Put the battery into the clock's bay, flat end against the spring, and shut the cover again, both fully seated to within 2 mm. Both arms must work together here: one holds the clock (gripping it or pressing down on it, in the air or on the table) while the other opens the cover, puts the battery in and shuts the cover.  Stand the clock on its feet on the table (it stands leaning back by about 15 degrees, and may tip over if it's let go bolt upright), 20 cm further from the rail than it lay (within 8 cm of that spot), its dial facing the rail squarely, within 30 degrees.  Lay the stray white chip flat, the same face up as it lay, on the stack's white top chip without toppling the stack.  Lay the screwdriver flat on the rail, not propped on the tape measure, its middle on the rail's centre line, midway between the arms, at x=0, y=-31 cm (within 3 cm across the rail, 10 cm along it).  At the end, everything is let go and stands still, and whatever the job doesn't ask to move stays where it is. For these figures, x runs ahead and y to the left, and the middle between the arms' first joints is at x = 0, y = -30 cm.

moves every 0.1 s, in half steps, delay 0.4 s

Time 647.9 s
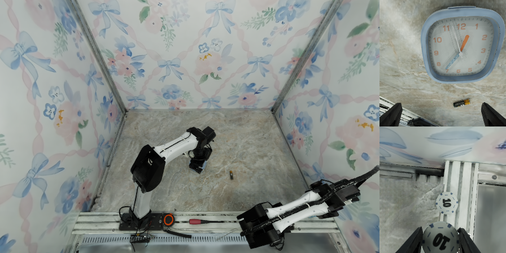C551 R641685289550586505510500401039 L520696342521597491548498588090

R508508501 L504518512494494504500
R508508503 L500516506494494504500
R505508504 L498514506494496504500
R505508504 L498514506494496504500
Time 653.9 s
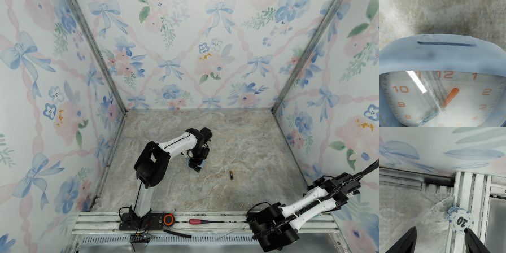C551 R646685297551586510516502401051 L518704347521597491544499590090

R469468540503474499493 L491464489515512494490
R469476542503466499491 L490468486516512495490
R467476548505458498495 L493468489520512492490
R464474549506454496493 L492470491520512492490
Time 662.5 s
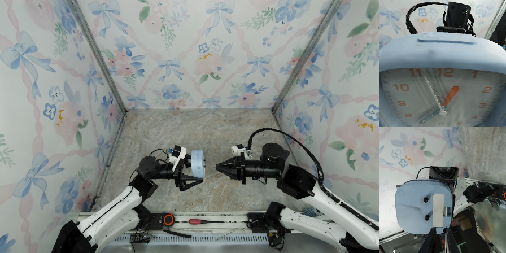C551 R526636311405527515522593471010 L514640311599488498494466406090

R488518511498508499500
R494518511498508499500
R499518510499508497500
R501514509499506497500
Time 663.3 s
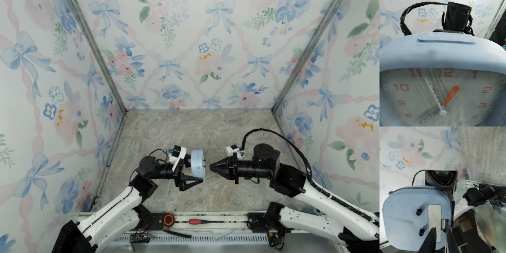C551 R521638312405528516522593470010 L514640311599488498493466406090

hold
hold
hold
hold
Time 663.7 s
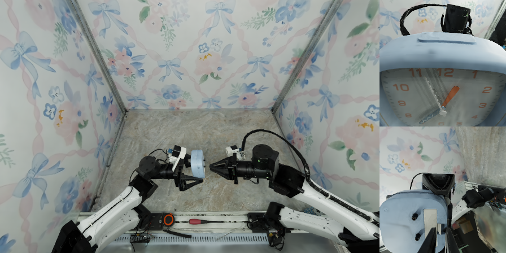C551 R521640313406529518522592469010 L514640311599488498493466406090

hold
hold
R492502497
R487502495501500503500
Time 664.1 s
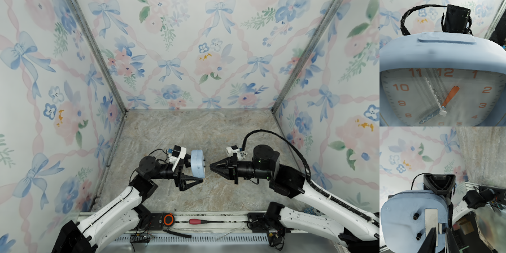C551 R522639313406528518522593469010 L514640311599488498493466406090

R482502496501500504500
R484504499500500506500
R482502502
R480500504
R484498503
R490498505
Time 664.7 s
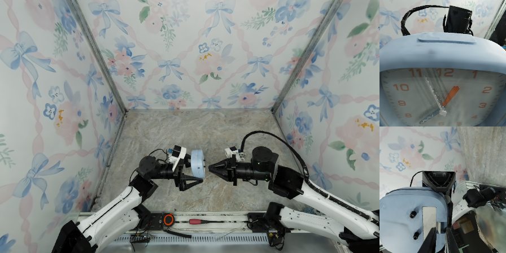C551 R520640312405527517521593469010 L514640311599488498493466406090

R496498505
R496500505
R497500503
R497502503
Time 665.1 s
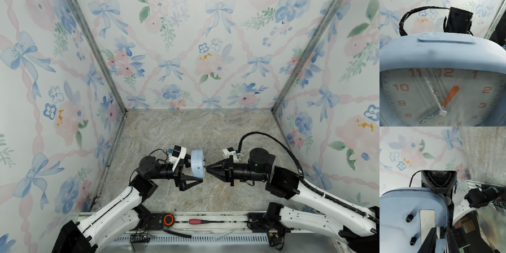C551 R518640312405525517519593469010 L514640311599488498494466406090

hold
hold
hold
hold
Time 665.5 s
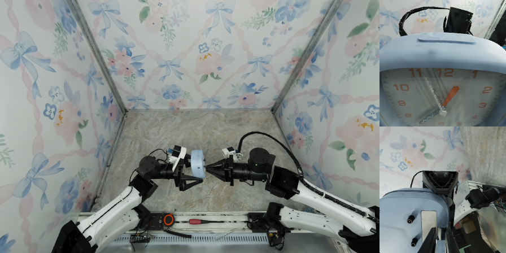C551 R518640312405525518519593469010 L514640311599488498493466406090

hold
R496498501
R492498499
R490498499
R488496498
R492494499
R494494500
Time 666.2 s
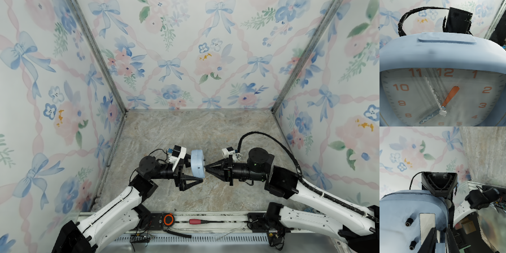C551 R517640312405525518519593469010 L514640311599488498493466406090

R496494501
R494494498
R494492498499498502490
R494492498499498502490
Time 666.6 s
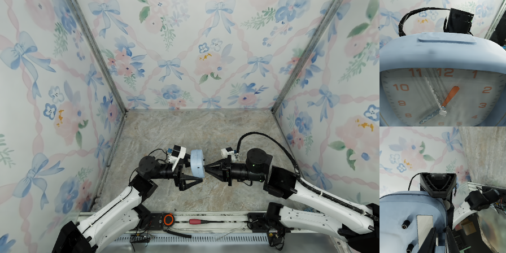C551 R516641313405526519519593469010 L513640311599488498494466406089

R497494497
R499494497
R499494497
R499494497
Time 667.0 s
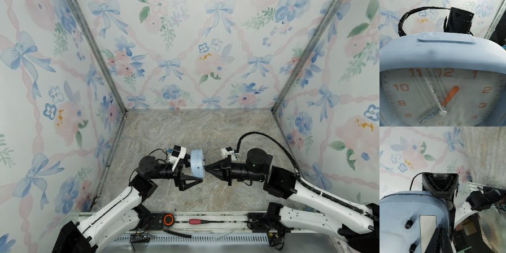C551 R516640313405525519518593469001 L513640311599488498494466406089

R499494497
R499494497
R499496497
R499496497
R499496497
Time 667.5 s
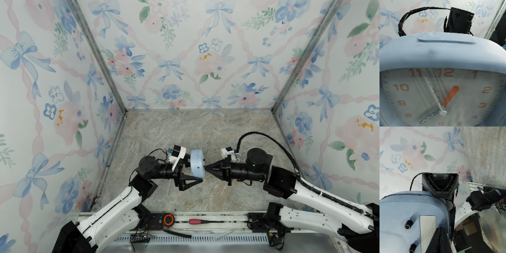C551 R516640313405525519518593469000 L513640311599488498494466406089

R499498497
hold
R507498498
R515498499
R523498501
R529500502
R528500499
R530498498
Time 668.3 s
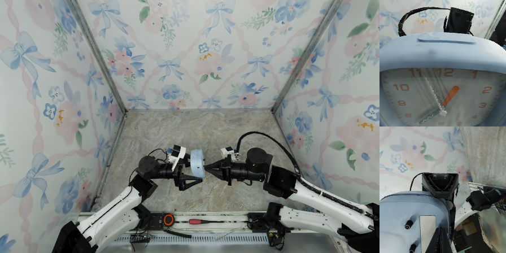C551 R516640313405525519518593469000 L513639311599488498494466406089

R530498500
R529500502
R530506504
R530510504502502494500
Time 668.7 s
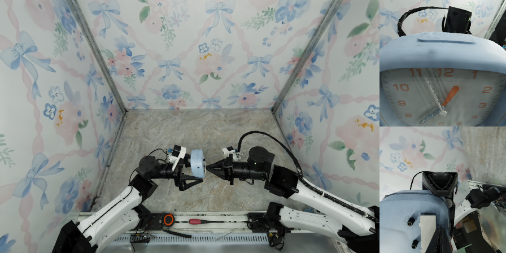C551 R518640313405525517519593468000 L514640311599488497493466406089

R528512503502504494500
R523512501502504494500
R518512502502502494500
R515516505502504494500
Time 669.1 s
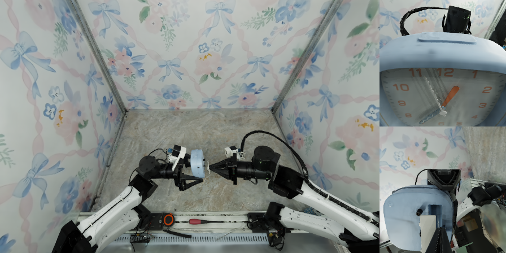C551 R521637312404523516517593468000 L514640311599488497493466406089

R513516506502504494500
R513514506502504494500
R513514506502504494500
R511514506502504494500
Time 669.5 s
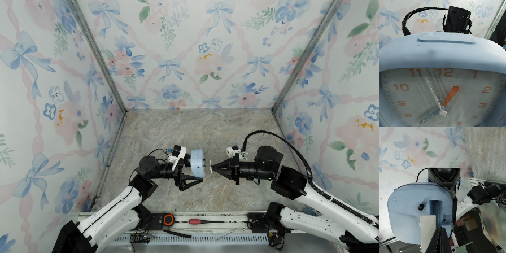C551 R522637312404523516517593469000 L514640311599488498493466406089

R506512502
R504510501
R501510503
R499508502
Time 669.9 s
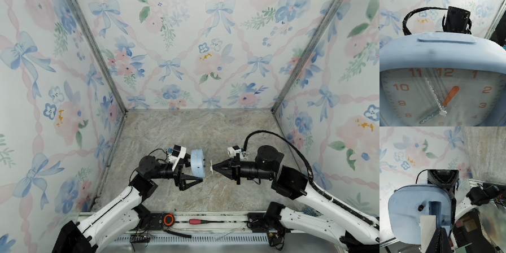C551 R523637312404524517518593469000 L514640311599488498494466406089

R499506502
R499506502
R499506502
R500504500
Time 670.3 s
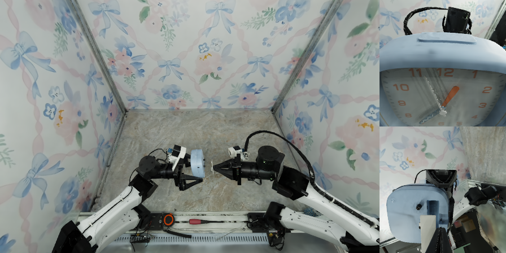C551 R524638312405525517519593470000 L514640311599488498494466406089

hold
hold
hold
R518518515499506491500
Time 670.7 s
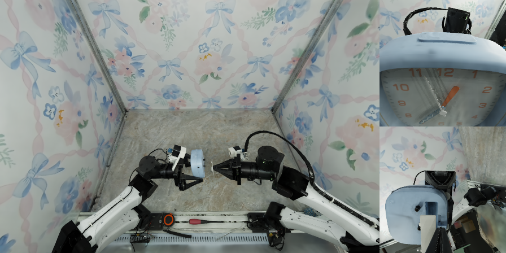C551 R524639312405525517519593469000 L514640311599488498494466406089

R538536532500512483500
R538536530500510481500
R528550531498510474500
R517564529498508470500
R513560530500510470500
R517564537499512466500
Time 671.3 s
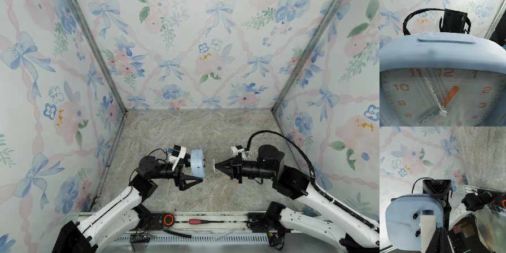C551 R527641317407529523521592468000 L514640311599488498494466406089

R522570541500514462500
R524558536501512466500
R530556536503512465500
R534560535503512461500
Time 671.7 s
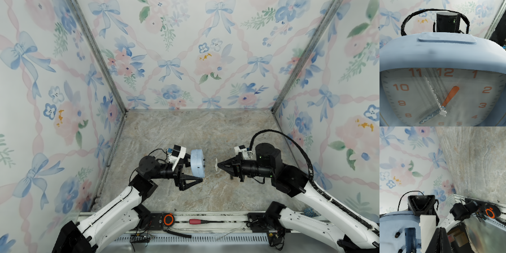C551 R531650320413541527532589466000 L514640311599488498494466406089

R530544529505510468500
R536552529502508463500
R543554529502508458500
R536540525502508465500
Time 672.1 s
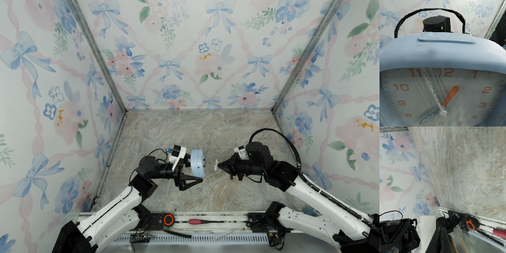C551 R534662326424558531546580462000 L514640311599488498494466406089

R541544523500506462500
R550546521502504458500
R540532518501504466500
R547536516498502461500
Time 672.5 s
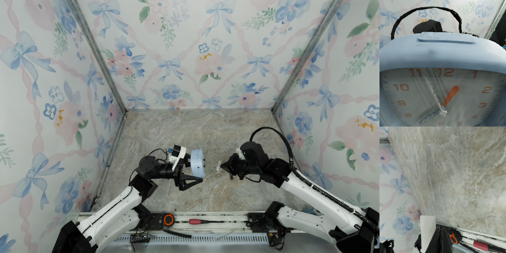C551 R539672329438571533559570460000 L514640311599488498494466406089

R554540514498500457500
R567546515496500450500
R575550511494498445500
R578544506492496442500
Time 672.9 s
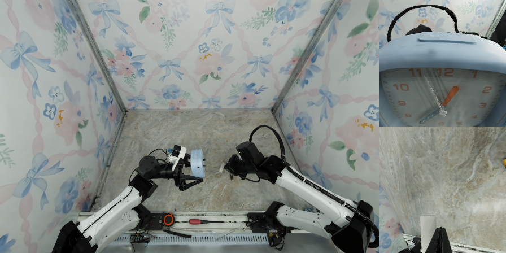C551 R545680332453582533570557458000 L514640311599488498494466406089

R579538504492494442500
R580532500490492444500
R584530497488490443500
R584524495486488442500
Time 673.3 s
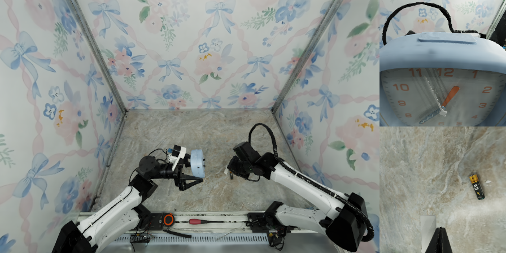C551 R553689333473591530582538457000 L514640311599488498494466406089

R585518491484488442500
R584512489482486443500
R584508489482486443500
R585518487479484444500
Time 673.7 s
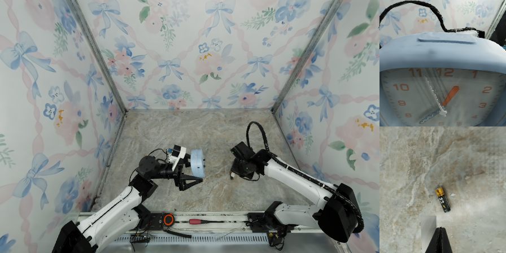C551 R564696333497597524591513460000 L514640311599488498494466406089

R581526486478484446500
R563520488483488458500
R548530485485492470500
R534532486490496480500
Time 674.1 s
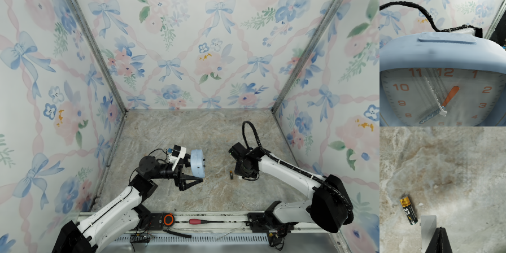C551 R574700332519597518594487467000 L514640311599488498494466406089

R525538489493498485500
R519534494495500490500
R515528499497502490500
R513522498498502493500
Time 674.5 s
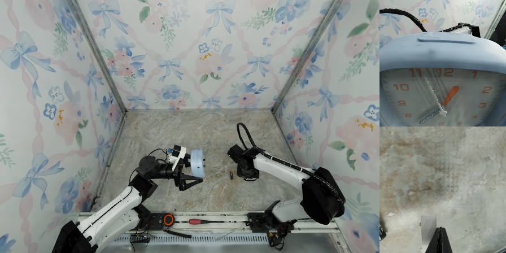C551 R581704331534593513592470474000 L514640311599488498494466406089

R514522496497502490500
R515516494496502492500
R515516494496502492500
R515516494496502492500
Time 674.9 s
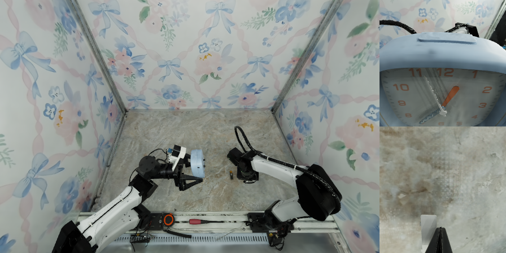C551 R582709331536593512592468476000 L514640311599488498494466406089

R515516493496502492500
R515512493495502490500
R515508493495502490500
R515504493494502492500
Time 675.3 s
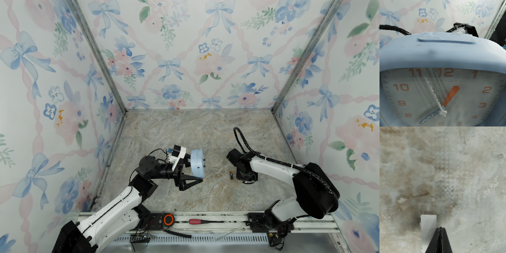C551 R582712331535593513592468476000 L514640311599488498494466406089

R516502491496502492500
R516500491496502492514
R516500491494502492510
R514500490496502492506
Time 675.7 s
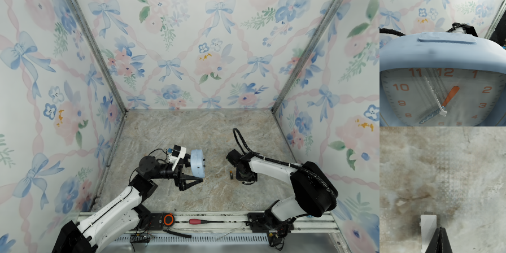C551 R582713331536593513592468476000 L514640311599488498494466406089

R512500489496502492500
R509500492496502494500
R506500494
R503500497
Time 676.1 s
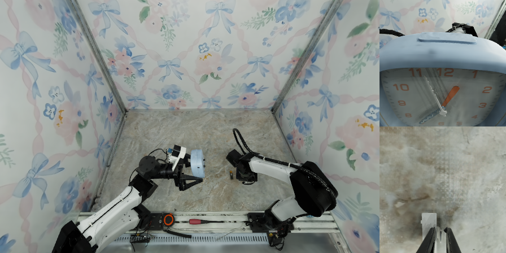C551 R582714331536592513591467476011 L514640311599488498494466406089

hold
hold
R497498503
R497498503
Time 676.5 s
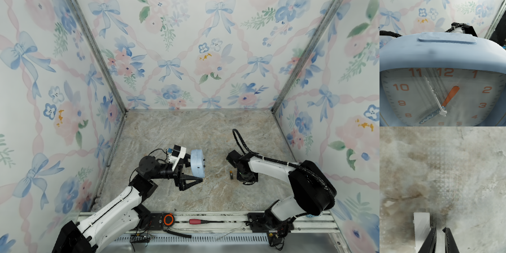C551 R584714330539591510590464477009 L514640311599488498494466406089

R497498503
R497498503
R497498503
R497498503
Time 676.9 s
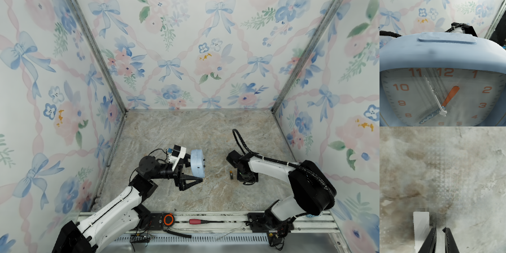C551 R584714330540591510590463477009 L514640311599488498494466406089

R497498503
hold
R490460503496498505500
R485420506494498506500
R464424513482494517510
R450448510471488524510
R444486502459482528513
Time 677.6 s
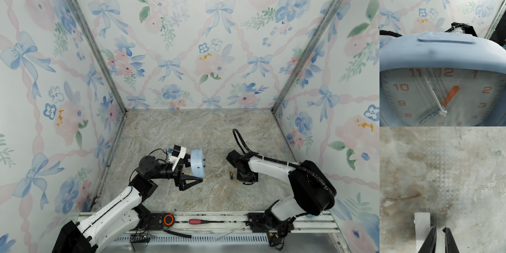C551 R584713330540591510590463476009 L514640311599488498494466406089

R439508500451480532507
R436512501456480536511
R437508506464480536508
R444504502470482532505
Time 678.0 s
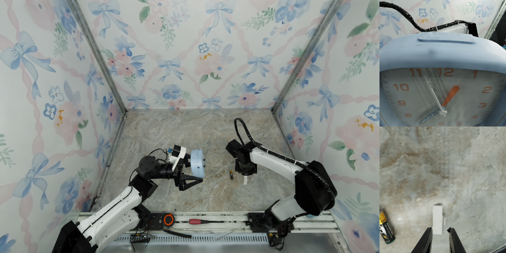C551 R577702336532595508593471478020 L514640311599488498494466406089

R460504495477484524500
R466504495482486521500
R472504497485488520500
R472502501485490518500
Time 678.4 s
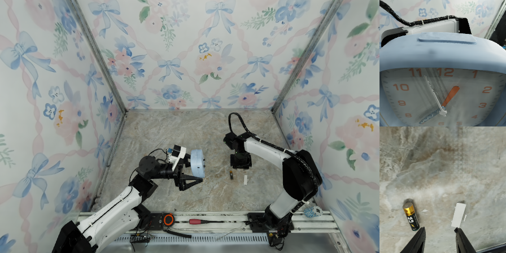C551 R569703340518598492597481488033 L514640311599488498494466406089

R473502504487490519500
R474502502488490517500
R475502500488492517500
R474502502488492517500
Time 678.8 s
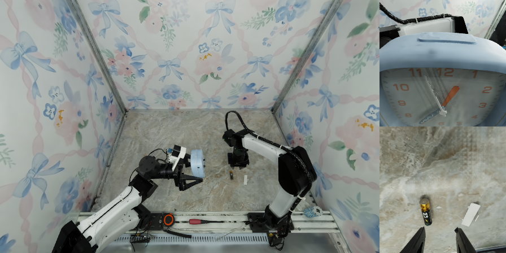C551 R565703341510598485599488493033 L514640311599488498494466406089

R477504499488492515500
R483502494492494512500
R488502492493494508500
R491502490494494506500
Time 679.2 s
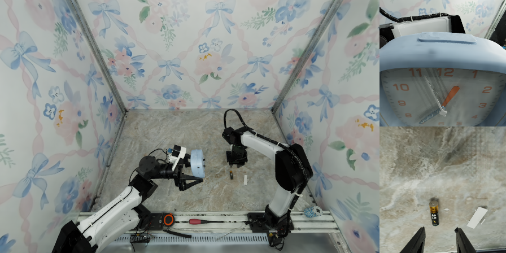C551 R562703343505598482600494496033 L514640311599488498494466406089

R492502493496494507500
R492502493496496507500
R493502496496496505500
R495502496
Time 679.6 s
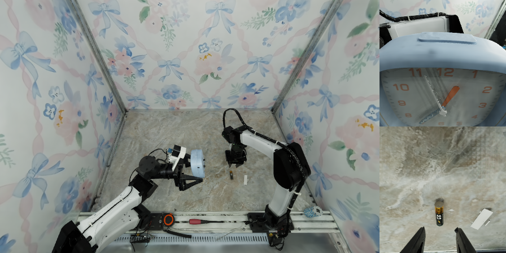C551 R561703343503598480600496496033 L514640311599488498494466406089

R497502497
hold
hold
hold
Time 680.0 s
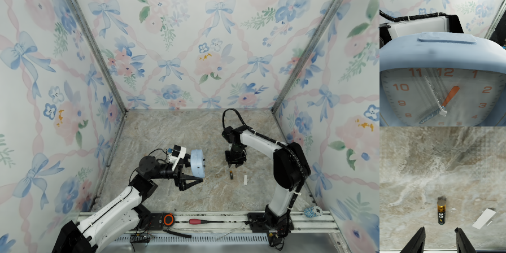C551 R560703343501598479600499498033 L514640311599488498494466406089

R502518494
R501532490
R501544485
R500538487
R497534497
R496530501
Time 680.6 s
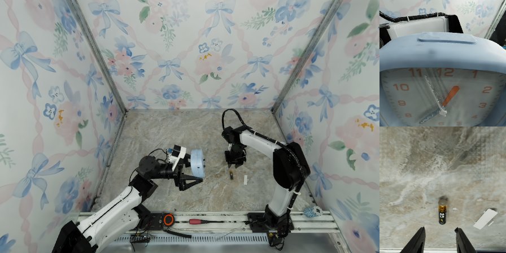C551 R560704342501598478600499499033 L514640311599488498494466406089

R496530501
R497528497
R496528499
R496528499
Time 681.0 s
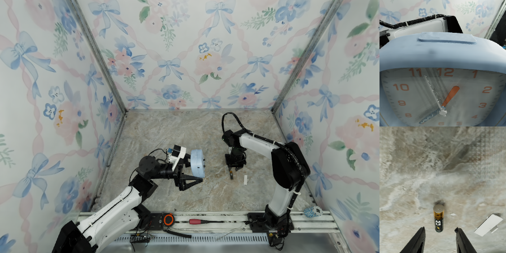C551 R561709340501597477600499499033 L514640311599488498494466406089

R498528499
R499526497
R499518497
R499514497
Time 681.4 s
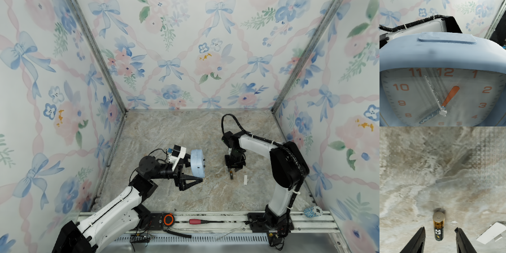C551 R561712340501597478600499499033 L514640311599488498494466406089

R499512497
R499512496
R499510496
R499508496
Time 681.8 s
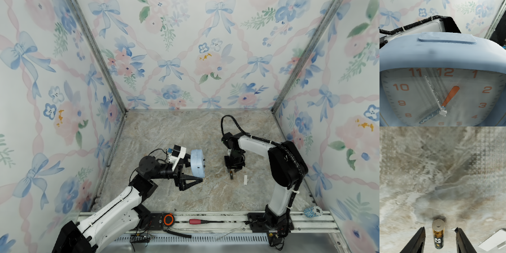C551 R561714341501598478600499499033 L514640311599488498494466406089

R498504499500502500467
R498502499500502500467
R500502500500502500488
R500502500500502500488
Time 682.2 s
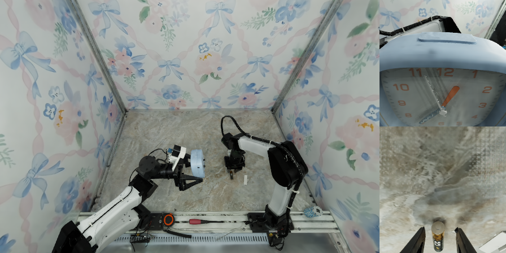C551 R561715340501598478600499499033 L514640311599488498494466406089

R500502500500502500488
hold
hold
hold
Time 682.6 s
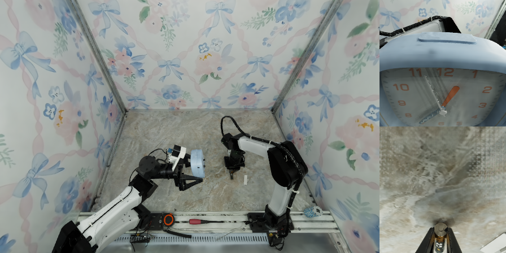C551 R561715340500598478600499499013 L514640311599488498494466406089

hold
R493460502502504505490
R487420502506508508490
R472404507512516519490
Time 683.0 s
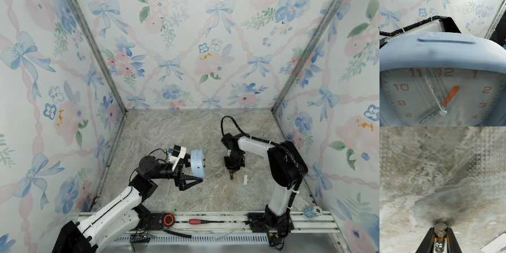C551 R561715340500598478600499498013 L514640311599488498494466406089

R458392513522524529490
R451400513524528536490
R448414510521528539490
R446422509518528540490
R445424506517528542490
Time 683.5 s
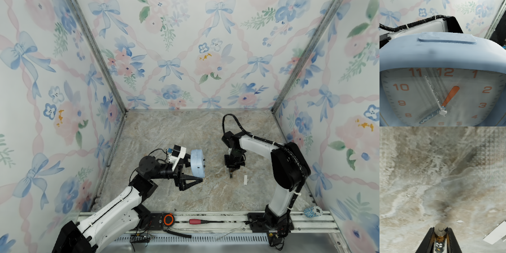C551 R559709341495598481600504493013 L514640311599488498494466406089

R443416506518526546490
R442410508519526549490
R444402504519524551490
R444398504518522553490
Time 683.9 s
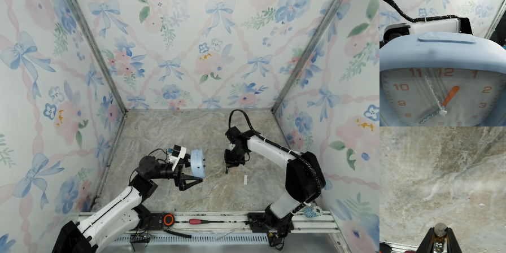C551 R552698342476597492596522480013 L514640311599488498494466406089

R446392498517518555490
R449388495517516556490
R451380488516512558490
R455376484513510560490
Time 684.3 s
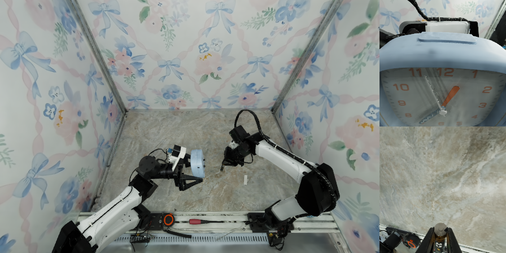C551 R545688341457590503586542470013 L514640311599488498494466406089

R458370475513506561490
R462366470513502561490
R468364457513498561490
R472360452513494561490
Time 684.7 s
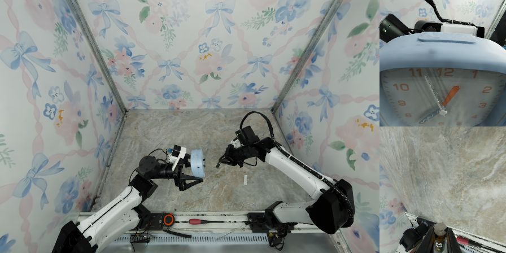C551 R539676339437577512570562464013 L514640311599488498494466406089

R480358440513490561490
R485358432513486561490
R476372428513484555490
R465386429513482549490
